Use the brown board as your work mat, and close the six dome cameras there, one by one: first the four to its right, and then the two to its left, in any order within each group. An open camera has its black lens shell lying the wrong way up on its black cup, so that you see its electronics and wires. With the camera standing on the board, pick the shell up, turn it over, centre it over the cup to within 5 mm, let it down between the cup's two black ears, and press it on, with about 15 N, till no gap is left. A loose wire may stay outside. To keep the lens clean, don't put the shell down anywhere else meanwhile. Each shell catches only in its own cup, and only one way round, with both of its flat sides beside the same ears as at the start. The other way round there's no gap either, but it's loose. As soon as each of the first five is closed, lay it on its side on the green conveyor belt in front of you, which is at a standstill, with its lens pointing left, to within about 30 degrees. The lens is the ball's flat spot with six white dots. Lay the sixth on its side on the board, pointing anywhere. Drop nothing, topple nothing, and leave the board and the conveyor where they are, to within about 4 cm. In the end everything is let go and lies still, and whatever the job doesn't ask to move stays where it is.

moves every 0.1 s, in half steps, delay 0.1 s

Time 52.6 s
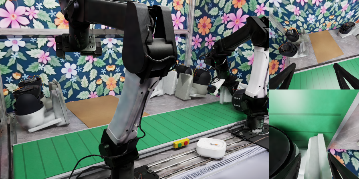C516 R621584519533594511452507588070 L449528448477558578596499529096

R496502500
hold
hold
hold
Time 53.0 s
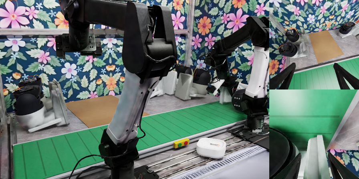C516 R620585519532594510453506588070 L449528448477558578596499529096

R500470500
R502442500
R502408500
R502388496
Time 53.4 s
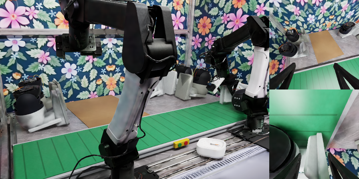C516 R620581520532594511453506588070 L449528448477558578596499529096

R497400488501510512500
R492416479502522522500
R480436480504536537500
R467446486509544547500
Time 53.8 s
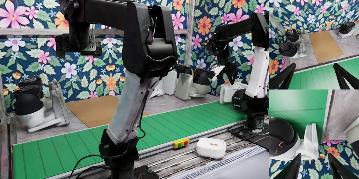C516 R618566522525596512460499592070 L449528448477558578596499529096

R454456499512550556500
R447462506516552560500
R440470518518552562500
R437474527521554565500
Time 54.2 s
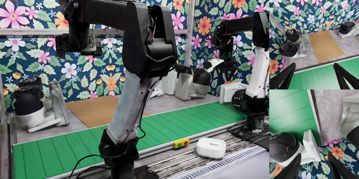C516 R614563522506599511482490598070 L449528448477558578596499529096

R436478537523554567500
R437484542523554569500
R439488546525554569500
R440486552527554569500
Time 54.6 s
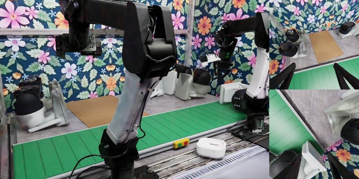C516 R605564525480596521517483597070 L449528448477558578596499529096

R442482556529554569500
R445476563533554570500
R447472565535554570500
R450466569537554572500
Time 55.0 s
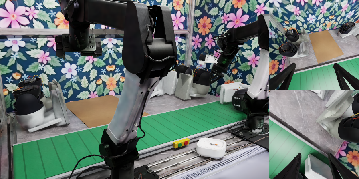C516 R600568528464587533545485588070 L449528448477558578596499529096

R452460571539554572500
R454454574539554572500
R454446574541554571500
R454438576545552571500
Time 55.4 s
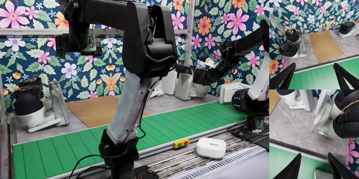C516 R595572532455573552572496569070 L449528448477558578596499529096

R460432574545552567500
R470428573545552565500
R479420568544546555500
R486422561541538547500
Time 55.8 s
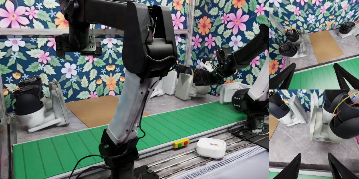C516 R589575537453556568586511550070 L449528448477558578596499529096

R493424550535526532500
R498428538532516523500
R499432530529510515500
R498444522525506511500
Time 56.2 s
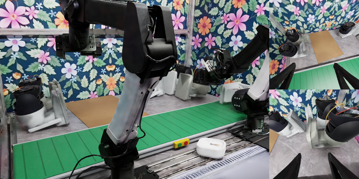C516 R588572542455545577589519540070 L449528448477558578596499529096

R496450518521504508500
R496454516521502506500
R495458514519502506500
R497464512516500504500
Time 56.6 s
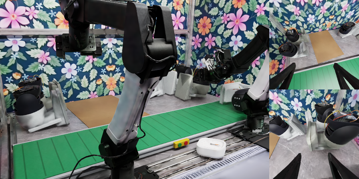C516 R588569543456541580590520539070 L449528448477558578596499529096

R497472508512500503500
R500480504508500501500
R500486502
R500492500
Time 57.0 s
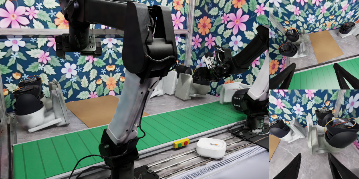C516 R588566544456536582590519540070 L449528448477558578596499529096

R500496500
hold
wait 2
R488508519
R476516538
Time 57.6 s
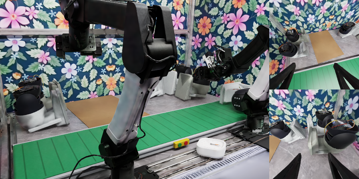C516 R588565545456535582590519540070 L449528448477558578596499529096

R463524560
R462520574502500502500
R462508578506500503500
R464502579508500505500
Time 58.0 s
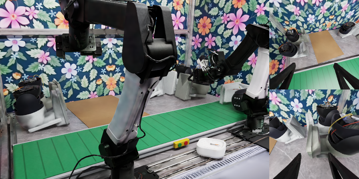C516 R583572552455539580589519541070 L449528448477558578596499529096

R467500567508500505500
R472502557508502505500
R484500537506502503500
R492496523
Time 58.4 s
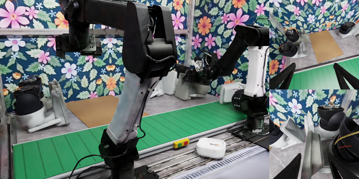C516 R578574561455537581589518541070 L449528448477558578596499529096

R496492516
R497494514
R497496512
R497498512
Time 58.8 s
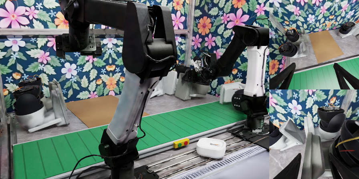C516 R577574562455536582589518541070 L449528448477558578596499529096

R497500510
R497502506
hold
hold
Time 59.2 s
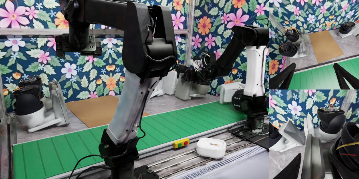C516 R577573563455535582589518541070 L449528448477558578596499529096

hold
hold
R500500500500500500460
R500500500500500500460
R500500500500500500460
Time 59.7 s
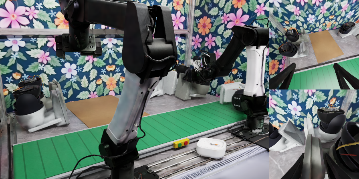C516 R577573563455535582589518541045 L449528448477558578596499529096

R502502500500500500461
R502502500500500500461
R502502500500500500461
R499476506508500501490
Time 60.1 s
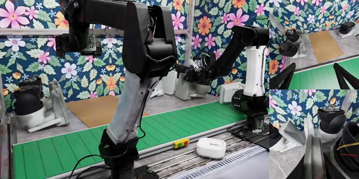C516 R577573563455535582589518541040 L449528448477558578596499529096

R499450512516500502490
R499428512521500494490
R499406512526500487490
R501384510531502477490
R503364508537502470490
R486338484541498476490
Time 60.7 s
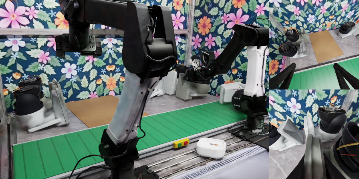C516 R577573563457540581590514541040 L449528448477558578596499529096

R468322464540496486490
R429330432535488494490
R403344413530486499490
R385370405526484503490
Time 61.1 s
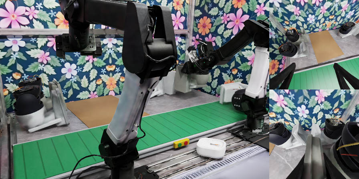C516 R568559555456538581589504546040 L449528448477558578596499529096

R383390405521486506490
R387400412519488508490
R390400418521492512490
R385398423521492514490
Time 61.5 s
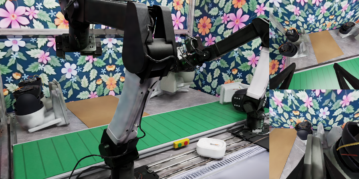C516 R545554536444540573580501560040 L449528448477558578596499529096

R381406427520492516490
R377420429517492514490
R377430427515492514490
R375432426514490516490
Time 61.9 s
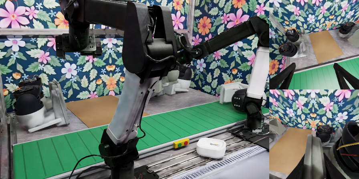C516 R523550519435539566572501570040 L449528448477558578596499529096

R375430428514488518490
R373430430514488518490
R369432430512486519490
R370438432512484519490
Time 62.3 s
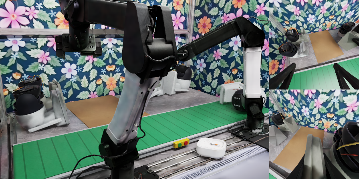C516 R500552504428539557562501578040 L449528448477558578596499529096

R376446433512480519490
R405462452510482519490
R425470466506482521490
R457478485495486524490
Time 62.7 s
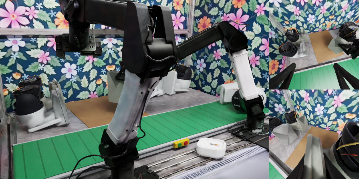C516 R482558492422541548552501585040 L449528448477558578596499529096

R472478497485492529490
R482468502482496532490
R488468503482498532490
R491464509489500529490
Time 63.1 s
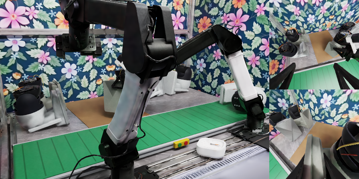C516 R479566488419544539548511587040 L449528448477558578596499529096

R493454513497502526490
R491442513503502524490
R489432513507502525490
R489430513507502525490
